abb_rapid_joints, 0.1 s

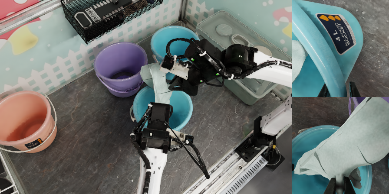R joints 35 84 89 -55 -3 -2, 312 -74 273, 51 42 -76, 63 -78 -1, 9. L joints -48 83 73 -52 0 92, 242 47 174, 33 -35 -88, -58 66 -48, 19. Camera 7 286 962, 41 -32 -86, -62 -79 0
T_ROB_R: MoveAbsJ [35.3,83.9,89.1,-54.7,-3.0,-2.1], vmax, fine, tool0;
T_ROB_R: g_MoveTo 8.7;
T_ROB_L: MoveAbsJ [-47.6,82.7,73.0,-52.2,0.1,92.4], vmax, fine, tool0;
T_ROB_L: g_MoveTo 19.3;

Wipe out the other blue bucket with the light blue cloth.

T_ROB_R: MoveAbsJ [36.0,84.5,84.2,-51.9,-2.4,-2.4], vmax, fine, tool0;
T_ROB_R: g_MoveTo 0.0;
T_ROB_L: MoveAbsJ [-47.5,82.3,70.6,-48.7,0.0,91.4], vmax, fine, tool0;
T_ROB_L: g_MoveTo 5.5;
